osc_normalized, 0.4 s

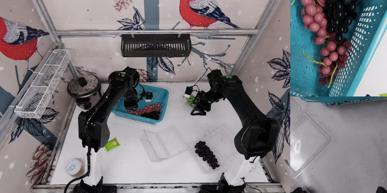R 367 -197 196, 10 46 -88, 94 -34 -7, 75. L 400 124 174, 12 -17 -98, -99 -8 -11, 46. Camera -118 61 885, 64 0 -77, -1 -100 -1

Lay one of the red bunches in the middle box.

[0.326, 0.074, 0.044, -0.003, -0.103, 0.084, -0.66, 0.387, -0.169, 0.082, -0.221, -0.131, 0.386, -0.17]
